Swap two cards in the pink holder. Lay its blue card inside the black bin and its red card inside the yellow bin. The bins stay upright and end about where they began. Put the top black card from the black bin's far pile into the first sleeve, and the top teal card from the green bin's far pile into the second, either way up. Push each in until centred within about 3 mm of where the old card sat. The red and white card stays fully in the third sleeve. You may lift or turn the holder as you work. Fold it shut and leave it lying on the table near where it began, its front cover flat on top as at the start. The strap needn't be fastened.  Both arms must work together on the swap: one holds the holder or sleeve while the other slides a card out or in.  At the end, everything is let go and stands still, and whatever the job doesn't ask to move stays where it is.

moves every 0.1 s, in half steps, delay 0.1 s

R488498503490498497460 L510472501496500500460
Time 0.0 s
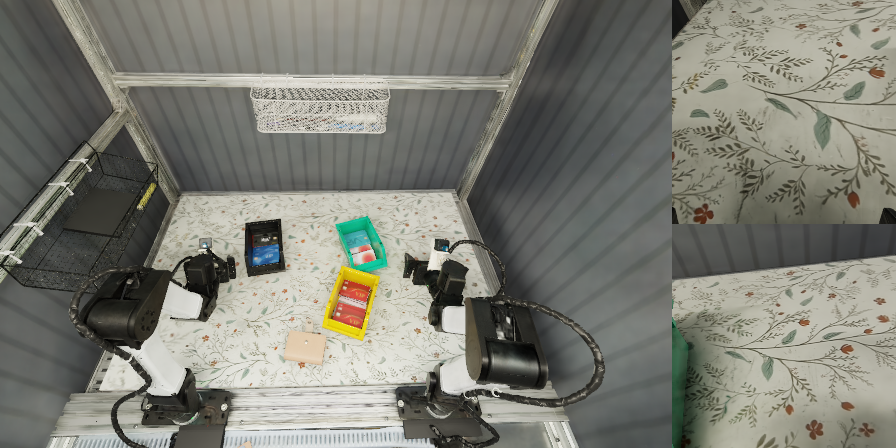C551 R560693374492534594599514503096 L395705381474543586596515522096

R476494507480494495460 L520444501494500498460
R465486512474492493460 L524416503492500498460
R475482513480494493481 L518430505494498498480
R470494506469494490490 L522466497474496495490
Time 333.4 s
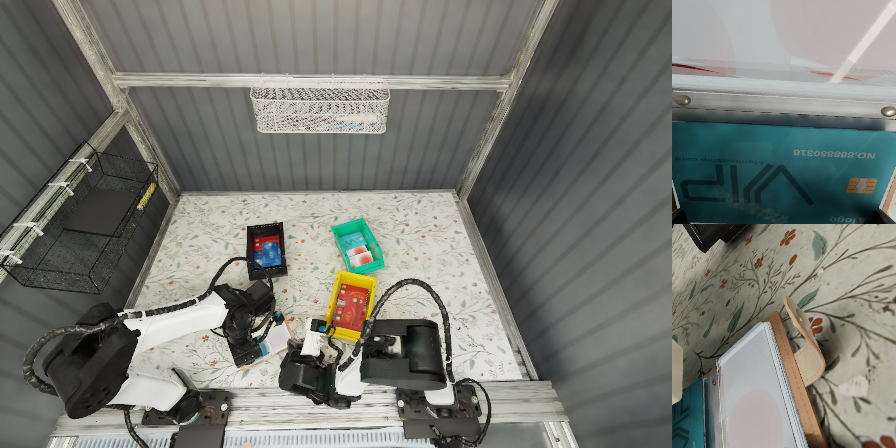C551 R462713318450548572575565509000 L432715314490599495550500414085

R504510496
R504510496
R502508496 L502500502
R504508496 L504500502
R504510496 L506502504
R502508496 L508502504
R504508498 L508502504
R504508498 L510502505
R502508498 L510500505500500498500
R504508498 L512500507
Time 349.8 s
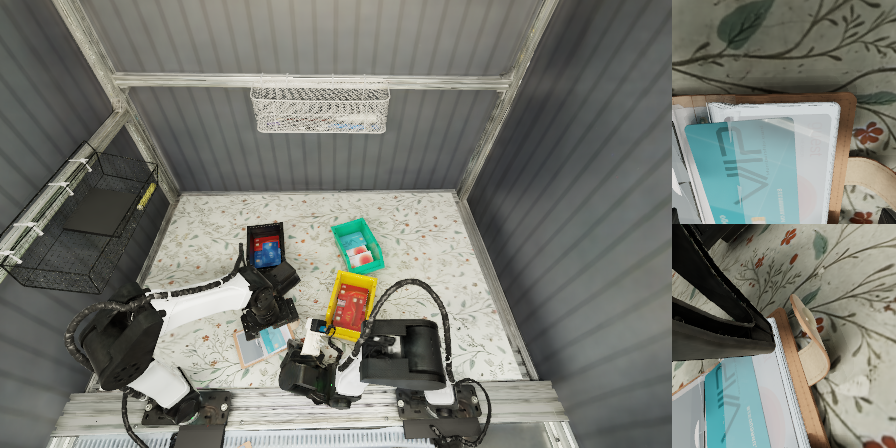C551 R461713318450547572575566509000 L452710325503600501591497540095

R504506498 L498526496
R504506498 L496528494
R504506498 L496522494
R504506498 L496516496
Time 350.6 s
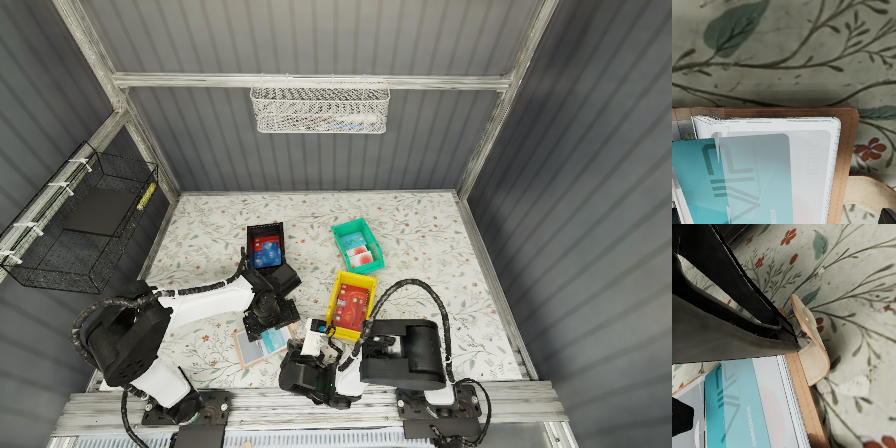C551 R461713318450547572575566509000 L452713326504600501591496542095

R504506498 L494508494
R504506498 L496504496
R504506498
R504506498
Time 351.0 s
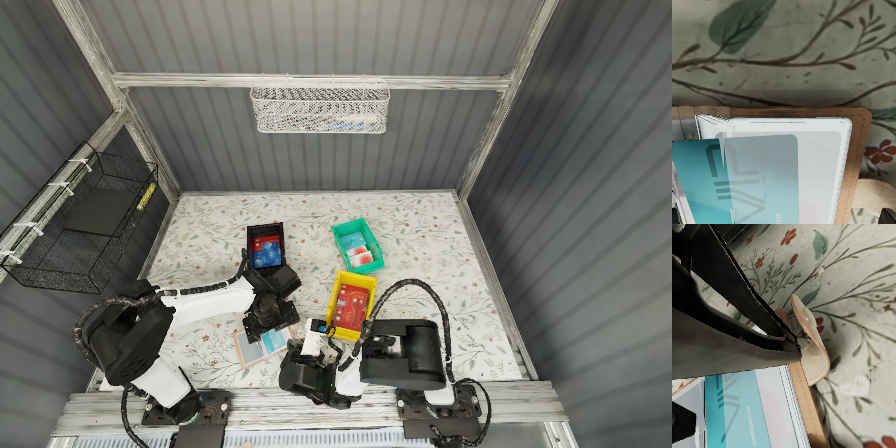C551 R461713318450547572575566509000 L452714325503600500591497542095

R504506498
R504506498 L496506500
R504506498 L496512500
R504506498 L496518502
R504506498 L500518504
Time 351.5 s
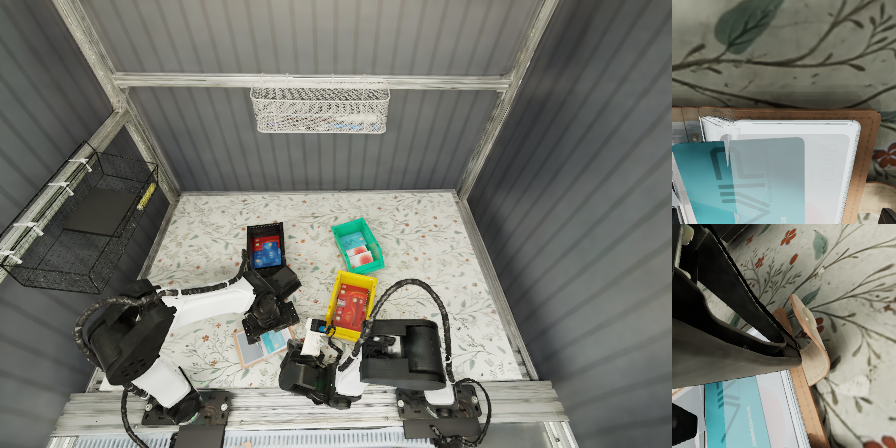C551 R461713318450547572575566509000 L451715325502600500591498542095

R504506498 L502512506
R504506498 L504504506
R504506498 L504500506
R504506498 L502500506
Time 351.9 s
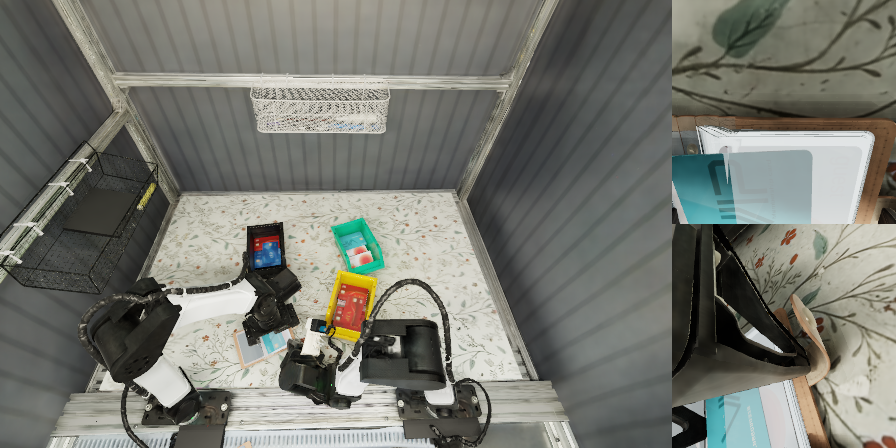C551 R461713318450547572575566509000 L451717325502600500591499542095

R504506498 L502500506
R504506498 L500500504
R504506498
R504506498
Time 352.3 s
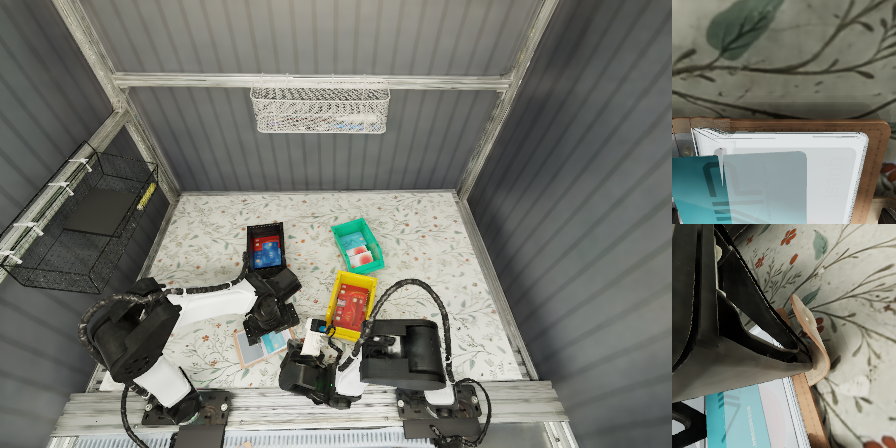C551 R461713318450547572575566509000 L451717325502600500591498542095

R504506498
R504506498
R504506498 L500498500500500498495
R504506498 L502498500500500498495
R504506498 L502498500500500498495
R504506498 L504498502500500498495
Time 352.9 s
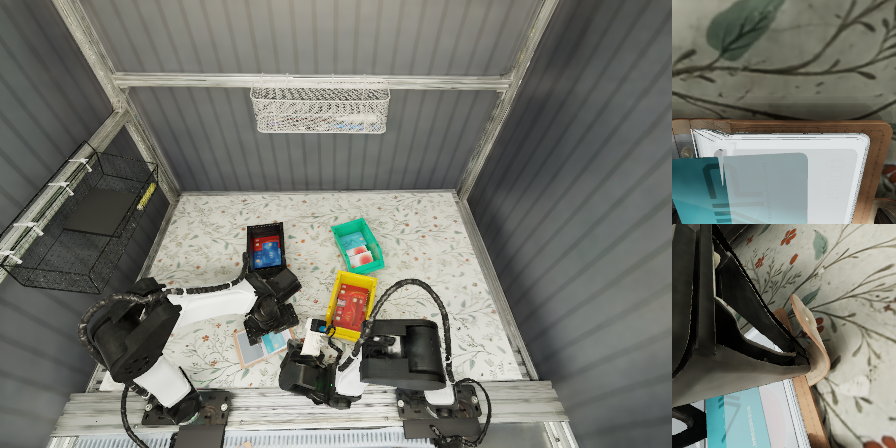C551 R461713318450547572575566509000 L451717325502600500591498542091

R504506498 L504498502500500498495
R504506498 L504498502500500498495
R504506498 L506498502500500498495
R504506498 L506496502500500498495
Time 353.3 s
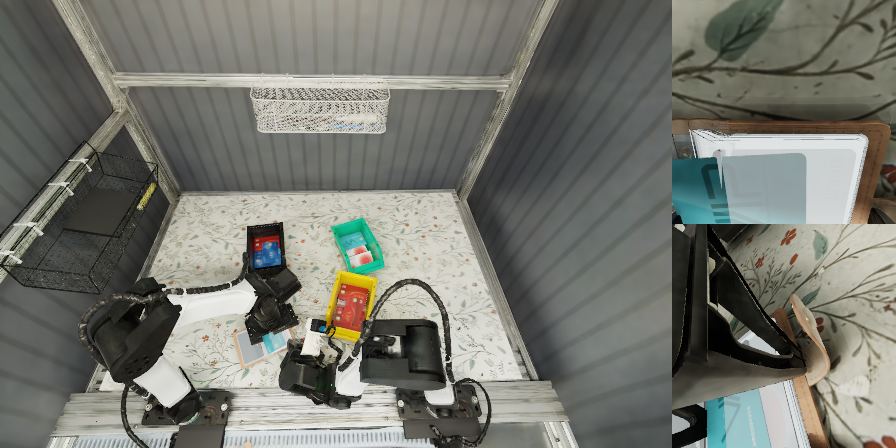C551 R461713318450547572575566509000 L451717325502600500591498542084

R504506498 L506496502500500498495
R504506498 L506498502500500498495
R504506498 L506496502500500498495
R504506498 L508496502500500498495
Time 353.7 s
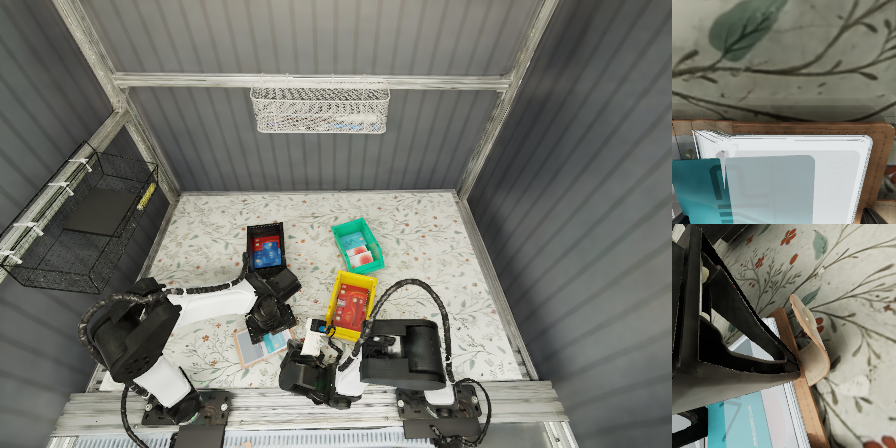C551 R461713318450547572575566509000 L451717325502600500591498542078

R504506498 L508498504500500498495
R504506498 L508496504500500498495
R504506498 L508496504500500496495
R504506498 L510496505500500496495
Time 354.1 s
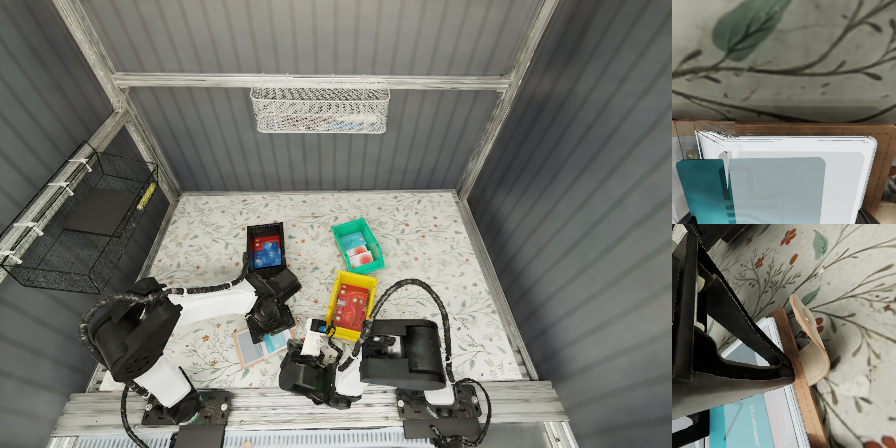C551 R461713318450547572575566509000 L451717325502600500591499542071

R504506498 L508496504502500498495
R504506498 L506498504502500498495
R504506498 L504498502500500498495
R504506498 L502500502500500498495
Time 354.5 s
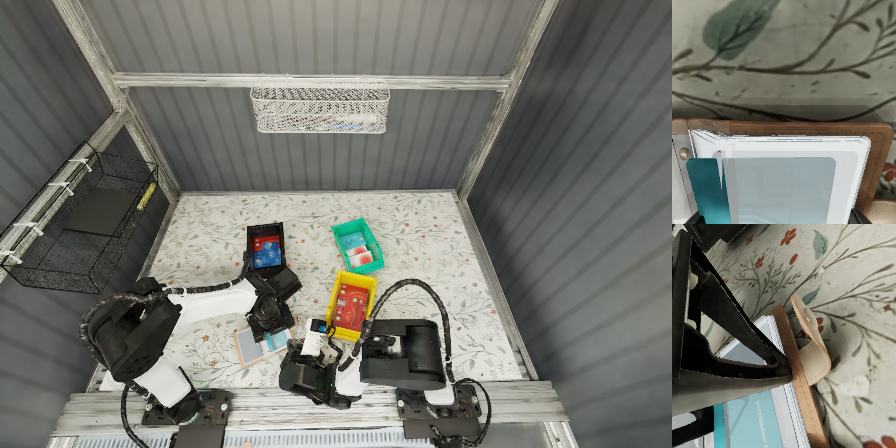C551 R461713318450547572575566509000 L451717325502600500591498542065

R504506498 L502500502500500500495
R504506498 L500500502500500500495
R504506498 L500500500500500500495
R504506498 L498500500500500500495
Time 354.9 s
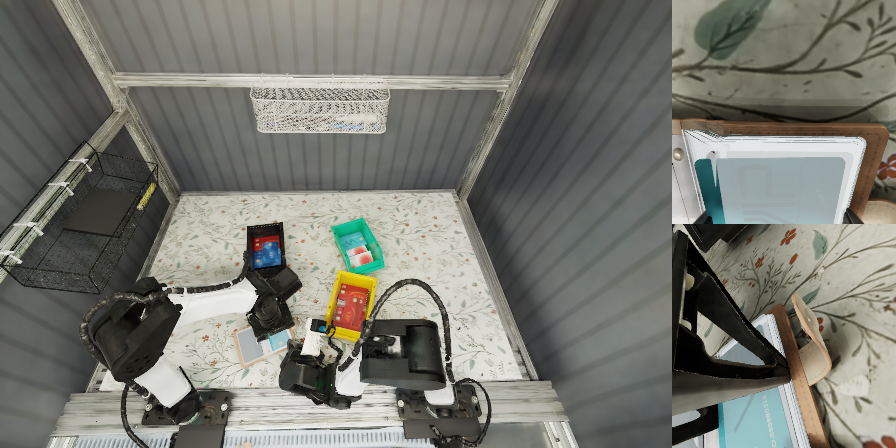C551 R462713318450547572575566509000 L452717325503600500591497542058

R504506498 L496502498500500502495
R504506498 L496500498500500502495
R504506498 L496502498500500502495
R504506498 L496502498500500502509
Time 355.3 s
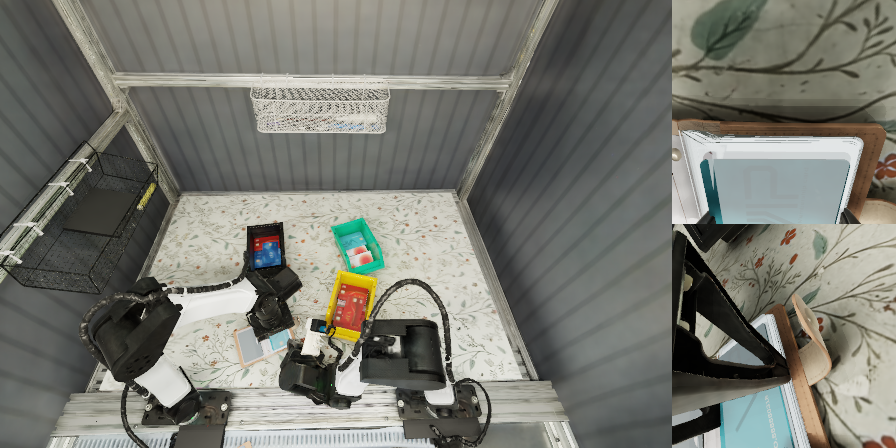C551 R462713318450547572575566509000 L452717325504600500591497542056

R504506498
R504506498
R504506498 L496502500
R504506498 L496502500
R504506498
R504506498
R504506498
R504506498
R504506498
R504506498 L496500498500500502514
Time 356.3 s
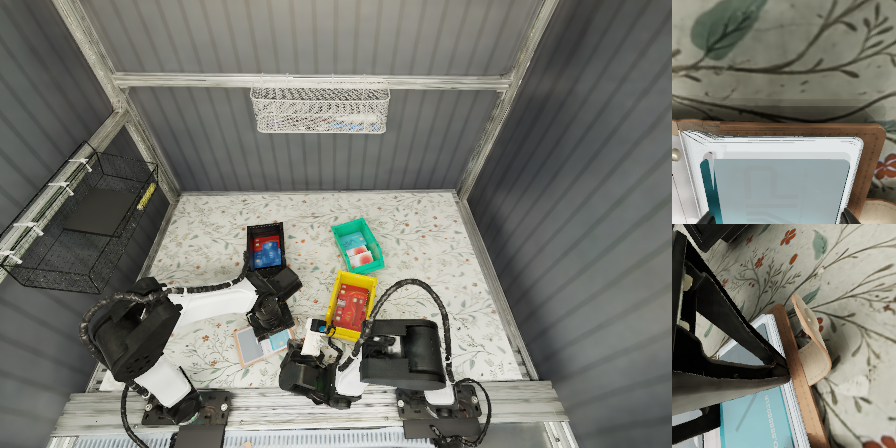C551 R462713318450547572575566509000 L452717325504600500591497542056

R504506498 L496500498500500502507
R504506498
R504506498
R504506498
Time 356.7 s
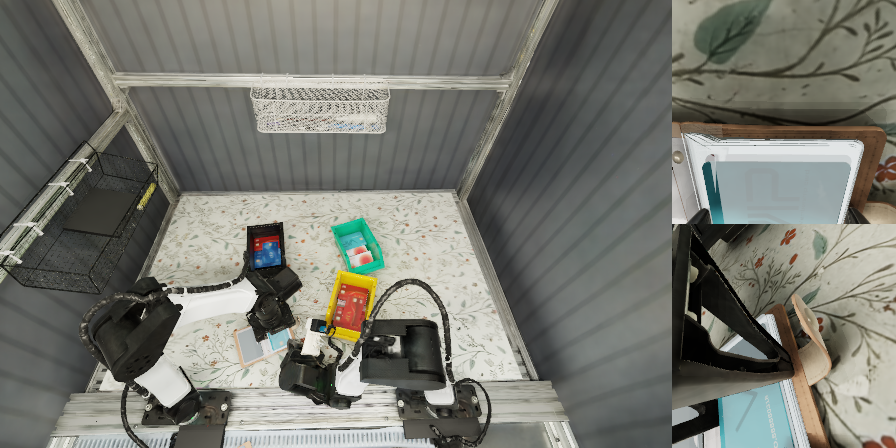C551 R462713318450547572575566509000 L452717326503600501591497542064

R504506498
R504506498
R504506498
R504506498
R504506498 L498484498
R504506498 L498468498
R504506498 L476452497505500488466
R504506498 L452438493511500477466
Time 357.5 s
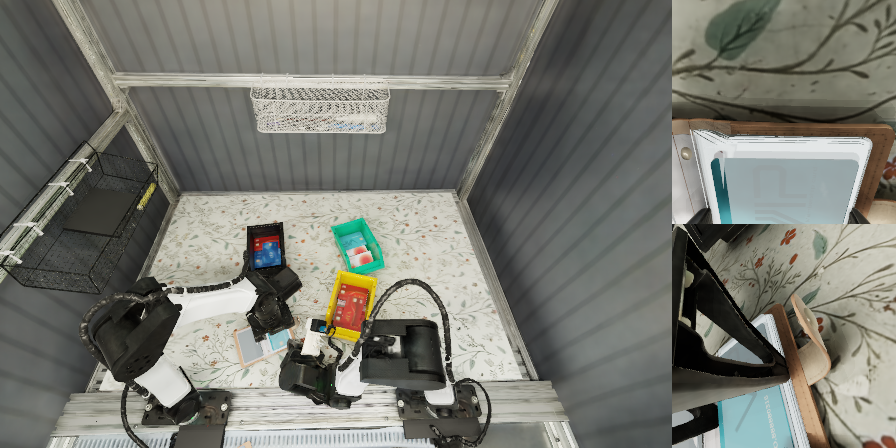C551 R461713318450547572575566509000 L451716325502600500591498542057

R504504500 L427442486516500465480
R504504500 L425456480518504459500
R504504500 L451478481512508467500
R504504500 L469488484514512465500
